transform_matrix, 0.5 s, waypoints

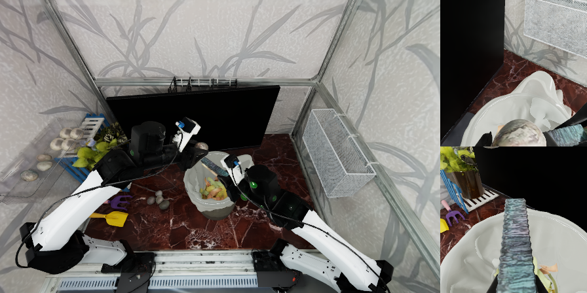R 211 -79 344, 64 68 -37, 73 -69 0, 23. L 258 -6 436, 52 -76 -39, -82 -58 4, 40. Camera -122 -65 894, 65 -1 -76, -1 -100 0
right matrix: 0.256 0.728 0.635 0.211 0.268 -0.685 0.677 -0.079 0.929 -0.003 -0.371 0.344; gripper: 0.023
left matrix: 0.259 -0.816 0.516 0.258 -0.300 -0.576 -0.760 -0.006 0.918 0.042 -0.394 0.436; gripper: 0.040

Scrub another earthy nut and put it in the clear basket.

right matrix: 0.273 0.728 0.628 0.211 0.293 -0.685 0.667 -0.078 0.916 0.002 -0.400 0.337; gripper: 0.000
left matrix: 0.290 -0.820 0.494 0.257 -0.360 -0.571 -0.737 -0.006 0.887 0.035 -0.461 0.421; gripper: 0.000
